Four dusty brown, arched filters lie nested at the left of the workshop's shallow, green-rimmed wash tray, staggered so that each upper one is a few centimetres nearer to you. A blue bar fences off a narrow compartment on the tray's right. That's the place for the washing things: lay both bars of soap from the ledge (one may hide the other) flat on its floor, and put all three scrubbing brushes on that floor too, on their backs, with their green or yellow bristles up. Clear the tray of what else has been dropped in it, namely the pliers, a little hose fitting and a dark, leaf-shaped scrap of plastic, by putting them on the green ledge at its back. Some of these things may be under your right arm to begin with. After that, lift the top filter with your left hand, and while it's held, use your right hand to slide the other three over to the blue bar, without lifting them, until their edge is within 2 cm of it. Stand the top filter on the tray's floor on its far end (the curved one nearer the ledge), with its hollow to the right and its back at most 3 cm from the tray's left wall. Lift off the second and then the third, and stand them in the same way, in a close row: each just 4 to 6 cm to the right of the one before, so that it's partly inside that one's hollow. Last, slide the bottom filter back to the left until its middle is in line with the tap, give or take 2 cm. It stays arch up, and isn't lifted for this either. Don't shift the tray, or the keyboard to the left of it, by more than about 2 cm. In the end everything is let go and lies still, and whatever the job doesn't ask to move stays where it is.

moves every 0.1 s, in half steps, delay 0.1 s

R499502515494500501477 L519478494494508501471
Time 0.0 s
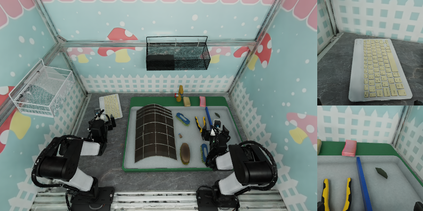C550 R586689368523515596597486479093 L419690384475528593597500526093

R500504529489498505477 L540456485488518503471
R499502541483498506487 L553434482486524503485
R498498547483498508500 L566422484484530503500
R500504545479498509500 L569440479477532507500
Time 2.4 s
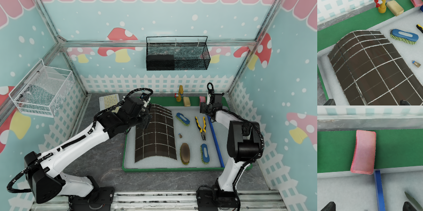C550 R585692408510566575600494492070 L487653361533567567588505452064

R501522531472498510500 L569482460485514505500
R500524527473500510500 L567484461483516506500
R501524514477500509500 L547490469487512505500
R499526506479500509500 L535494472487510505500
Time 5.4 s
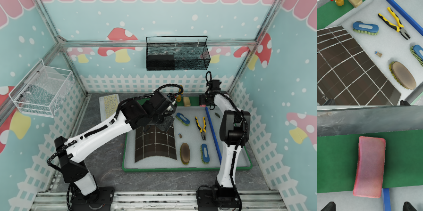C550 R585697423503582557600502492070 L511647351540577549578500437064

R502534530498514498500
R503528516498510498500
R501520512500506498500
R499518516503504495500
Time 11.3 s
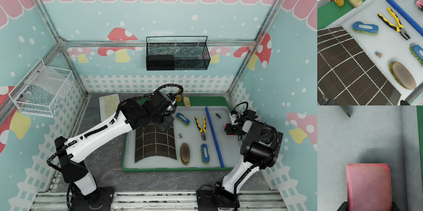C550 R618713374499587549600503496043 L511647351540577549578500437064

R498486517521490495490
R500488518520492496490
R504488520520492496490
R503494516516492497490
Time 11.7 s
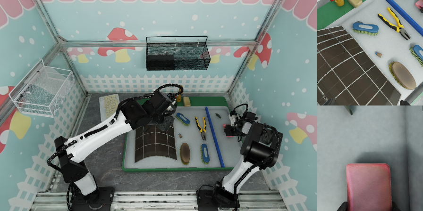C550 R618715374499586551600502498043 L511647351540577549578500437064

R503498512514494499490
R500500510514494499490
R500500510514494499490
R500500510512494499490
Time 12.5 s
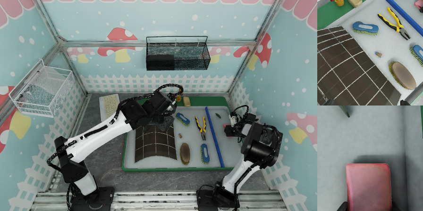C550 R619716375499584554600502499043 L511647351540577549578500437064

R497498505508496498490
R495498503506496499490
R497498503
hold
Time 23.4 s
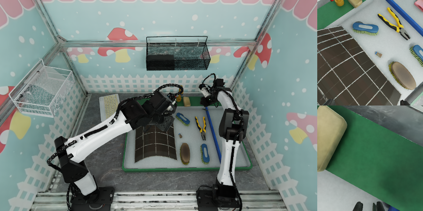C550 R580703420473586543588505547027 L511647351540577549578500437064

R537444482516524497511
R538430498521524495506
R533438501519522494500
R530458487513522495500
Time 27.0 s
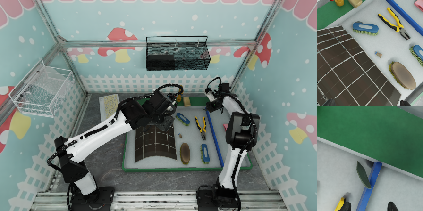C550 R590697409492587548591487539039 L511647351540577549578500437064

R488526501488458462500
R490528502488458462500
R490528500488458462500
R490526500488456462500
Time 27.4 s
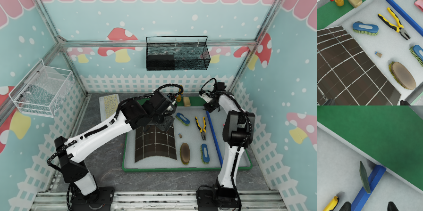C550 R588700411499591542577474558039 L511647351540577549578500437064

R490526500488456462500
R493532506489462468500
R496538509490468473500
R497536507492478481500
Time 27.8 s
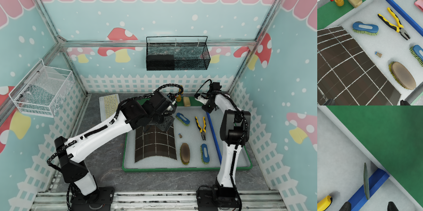C550 R588703412505592539563466570039 L511647351540577549578500437064

R497532507495486487500
R496526509498490490500
R493522514501492494500
R493524514499494496500
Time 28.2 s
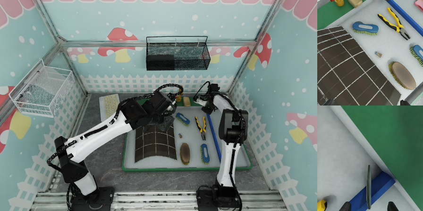C550 R589707412509593537557465575039 L511647351540577549578500437064

R493524514500494498500
R493522516502494498500
R493520514502494498500
R492516512502494498500
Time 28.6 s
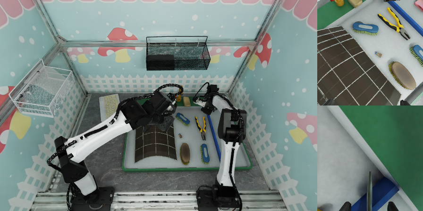C550 R589710413509593536556465575039 L511647351540577549578500437064

R492512510
R492508508
R492506508
R492506508
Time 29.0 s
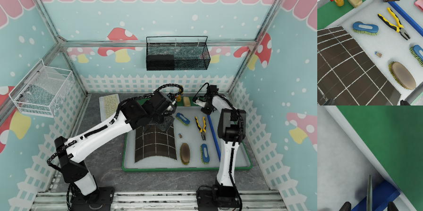C550 R589711414509593537556465575039 L511647351540577549578500437064

R492506508
R493506506
R493504504
R496502501
hold
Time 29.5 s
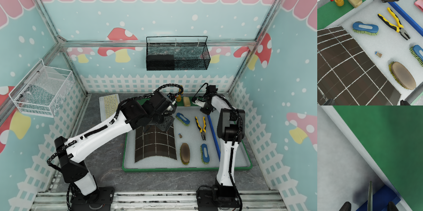C550 R588712415508593537554465576039 L511647351540577549578500437064

hold
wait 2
R502500498500502500494
R502500498500502500494
R502500500500500500488
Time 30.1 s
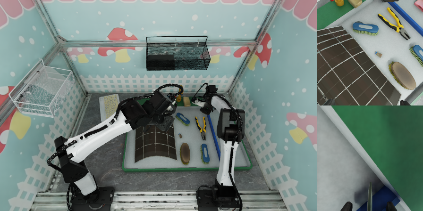C550 R588712415509592537554464576034 L511647351540577549578500437064

R502500498500500500488
R500500498500500500488
R499502494497500503488
R498504492497500503489
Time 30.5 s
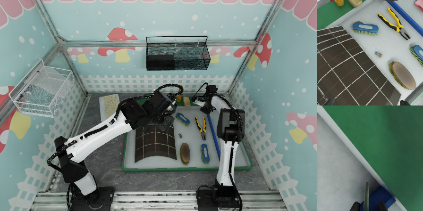C550 R588711416510592539554462575019 L511647351540577549578500437064

R496504491495500503490
R494504491495500503494
R496504491497500503494
R494466491497500503494
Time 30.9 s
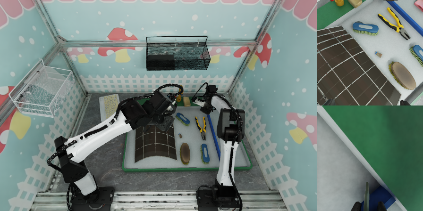C550 R588711416509592538554463576018 L511647351540577549578500437064

R492428490499502504504
R484420503503508514500
R482420520511514522500
R476434532517520531500
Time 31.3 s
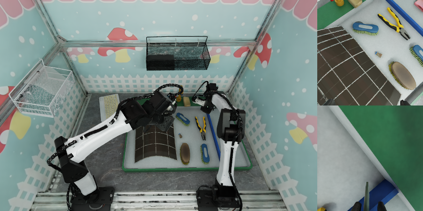C550 R587707414506594534556468577018 L511647351540577549578500437064

R473454537518524537500
R470468539517526541500
R473474545520528543500
R476478550520530545500
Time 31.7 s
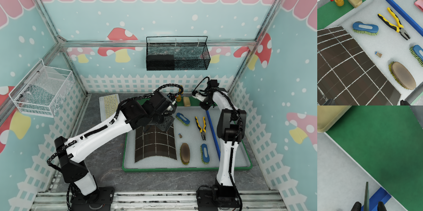C550 R581701418493591540569476568018 L511647351540577549578500437064

R478486552520530545500
R480488558520530545500
R478486560522530544500
R477484562522528544500
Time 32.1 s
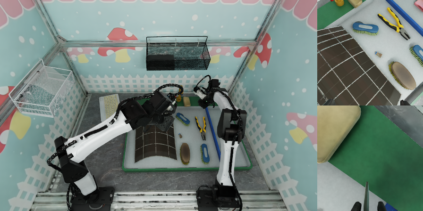C550 R578702421482588544580487559018 L511647351540577549578500437064

R477484562524528544500
R483500555520522535500
R491514545515516523500
R497524535511510514500
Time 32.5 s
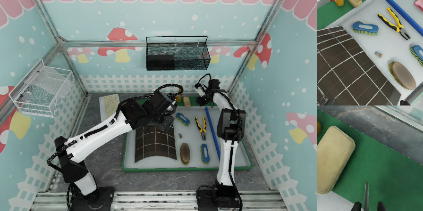C550 R574702427472580553588500548018 L511647351540577549578500437064

R500526529510508508500
R502522526510506506500
R502516526511504504500
R502514526511504504500
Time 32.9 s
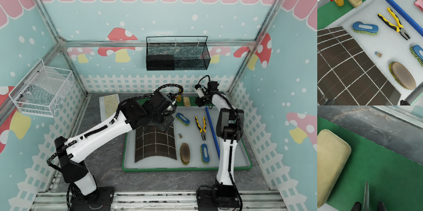C550 R573706429471579554589502545018 L511647351540577549578500437064

R499516525511504504500
R499516523509504504500
R500512520509502502500
R500506518509502502500
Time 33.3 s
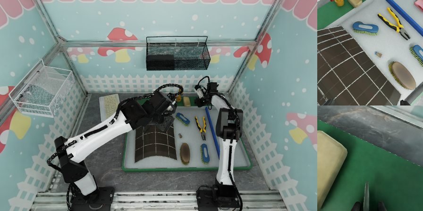C550 R573708430470578554589503545018 L511647351540577549578500437064

R501502516508502500500
R501502516508502500500
R501502516508502500500
R501502516508502500500
R501502512506502501500
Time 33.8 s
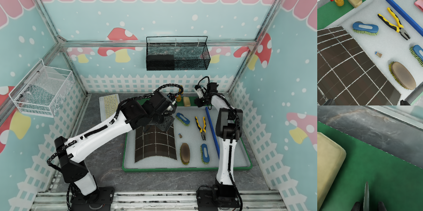C550 R573708431470577556590502544018 L511647351540577549578500437064

R500502510
R501502506
hold
hold
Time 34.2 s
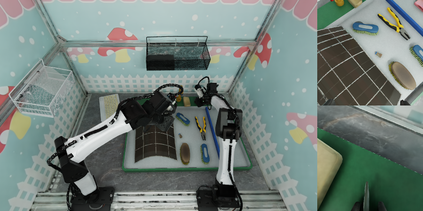C550 R573708432470576558590502544018 L511647351540577549578500437064

hold
hold
R500500498500500500515
R500500498500500500515
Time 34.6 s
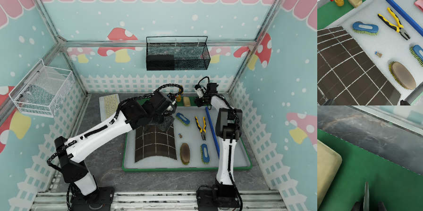C550 R573708432470576558590502544020 L511647351540577549578500437064

R500500498500500500510
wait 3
R503458493
R504420489
R491404467495494497500
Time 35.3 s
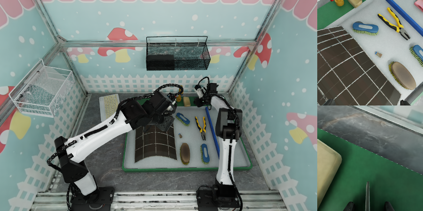C550 R573709432470577557590502544032 L511647351540577549578500437064

R480388447495490495500
R465390432496486493500
R459404423497482488500
R452436422494482489500
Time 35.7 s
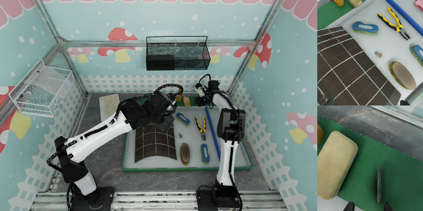C550 R572700425469579552589504546032 L511647351540577549578500437064

R452460418491480486500
R457470417489482486500
R467468421491484486500
R465456424493482485500
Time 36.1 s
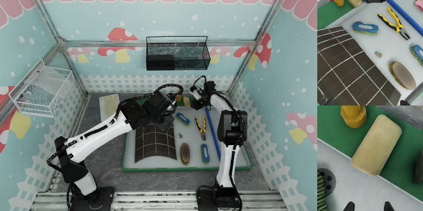C550 R563698413468584543584505553032 L511647351540577549578500437064

R465450426495482485500
R466454428495482487500
R477460443497488488500
R485464452498490490500
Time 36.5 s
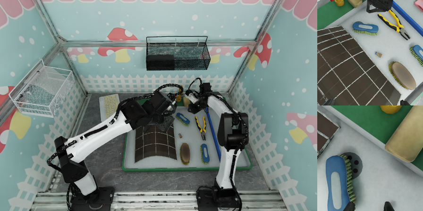C550 R556696403468588536580504560032 L511647351540577549578500437064

R491468457498492490500
R491468457498490490500
R488464462500490492500
R488462466500492492500
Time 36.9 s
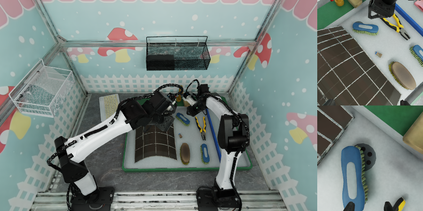C550 R553696397469590531578505563032 L511647351540577549578500437064

R493464469501492494500
R496466472501494494500
R496466472501494494500
R494466473503494493500
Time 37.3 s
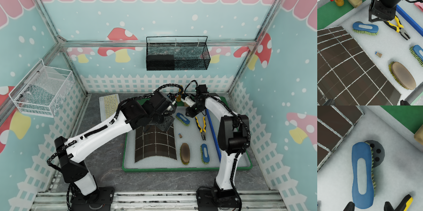C550 R552695394469591530577505564032 L511647351540577549578500437064

R494466475503494493500
R498466480503494495500
R503466487505496495500
R506468489505496495500
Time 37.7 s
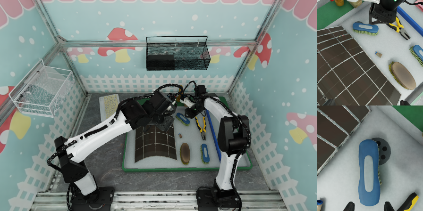C550 R550695392470591528576505565032 L511647351540577549578500437064

R504468489505496495500
R504466489505496495500
R502470491505498497500
R501480494
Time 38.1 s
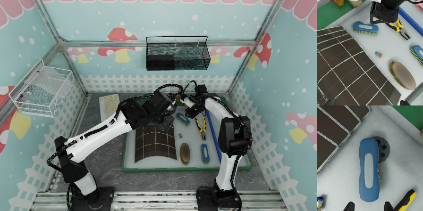C550 R551692391471591529575503566032 L511647351540577549578500437064

R500494498
R502506498
R500508500
R500508500
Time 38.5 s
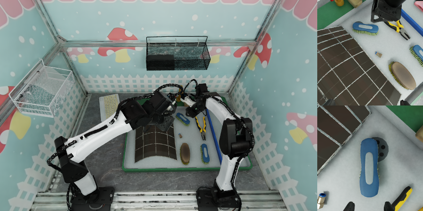C550 R551690391471591530575501566032 L511647351540577549578500437064

R500506500
R500506500
R500506502
R500506502
R500506502
R500506502
R492534508498500500532
R485562516498498500532
R480582523498498500517
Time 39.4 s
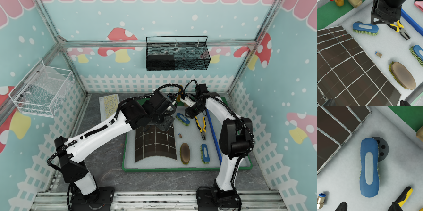C550 R551691391471591530575501567055 L511647351540577549578500437064

R480572523
R483558526
R486542528507502503500
R488538527507504503500
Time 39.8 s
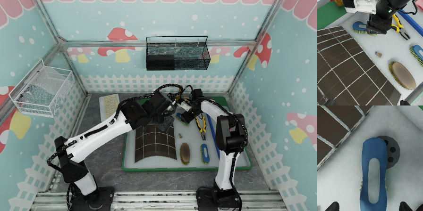C550 R548703392471592527573503568063 L511647351540577549578500437064

R491538523
R492534518
R491528516
R493526514
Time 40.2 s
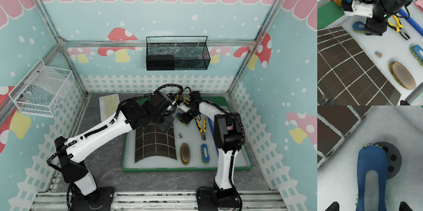C550 R547708394471591528573502568063 L511647351540577549578500437064

R493524514
R494526511
R494526511
R496522509
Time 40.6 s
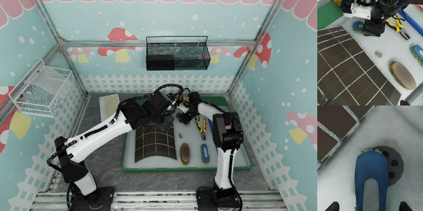C550 R546711395471591529573502568063 L511647351540577549578500437064

R497516507
R499512506
R499510506
R499510504
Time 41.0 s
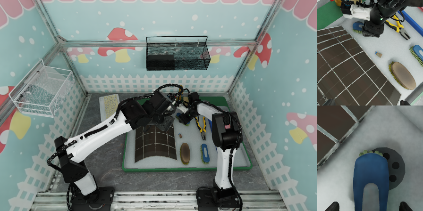C550 R546712396471591529573502568063 L511647351540577549578500437064

R499510504
R498510502
R498506502
hold
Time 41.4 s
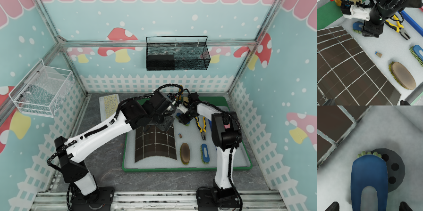C550 R546713396471591529574502567063 L511647351540577549578500437064

hold
hold
hold
R500498500500498500493
R500498500500498500493
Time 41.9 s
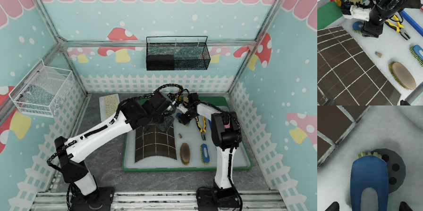C550 R546713396471591529575502567062 L511647351540577549578500437064

R500498500500498500486
R500498500500498500486
R500500500500498500486
R500498500500500500486
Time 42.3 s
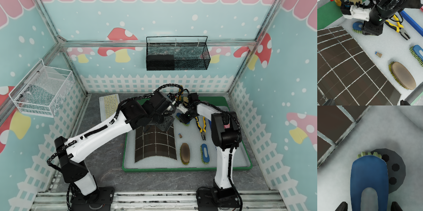C550 R546713396471591529575502567044 L511647351540577549578500437064

R500498500500500500486
R500498500500500500486
R500498500500500500486
R500500500500500500493
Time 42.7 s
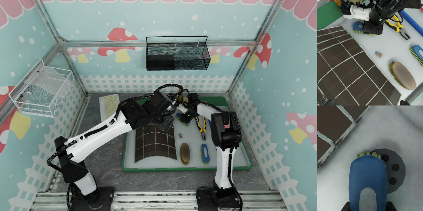C550 R546713396471591529575502567036 L511647351540577549578500437064

R500498500500500500493
R501480494500510500493
R502460489500520500490
R503458487500534500490
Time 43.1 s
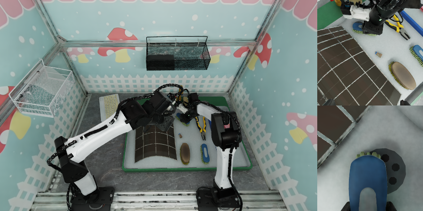C550 R545713396472591529576503565036 L511647351540577549578500437064

R505458485502544500490
R508462488504552501490
R511466494506556501490
R513468501508560500490
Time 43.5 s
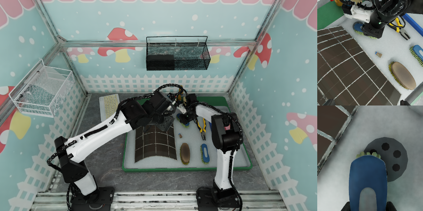C550 R545712392478593530586503552036 L511647351540577549578500437064

R514468507511562502490
R512466508513562501490
R512464508513562501490
R514464507513562501490
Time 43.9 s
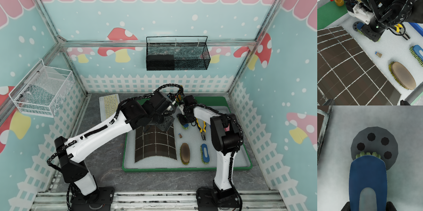C550 R546712390489593534597503525036 L511647351540577549578500437064

R515466505513564501490
R517468504513562501490
R517472502512562499490
R515480503512550499490
